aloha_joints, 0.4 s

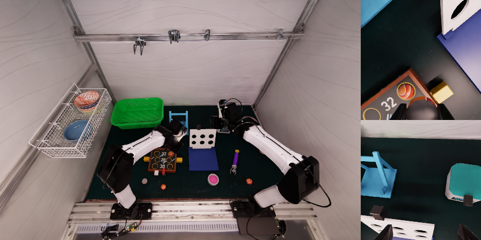R joints 26 86 75 -33 11 16, 399 -154 244, 72 12 -68, 10 -99 -7, 71. L joints -36 97 71 -44 1 4, 310 81 111, 27 -21 -94, -64 -77 -1, 31. Camera -129 57 874, 65 0 -76, -1 -100 -1
[-0.621, 1.701, 1.236, -0.760, 0.015, 0.077, 0.33, 0.446, 1.495, 1.316, -0.580, 0.199, 0.284, 0.75]

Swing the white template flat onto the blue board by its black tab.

[-0.540, 1.632, 1.191, -0.781, 0.053, 0.166, 0.29, 0.580, 1.704, 1.643, -0.883, 0.291, 0.456, 0.61]
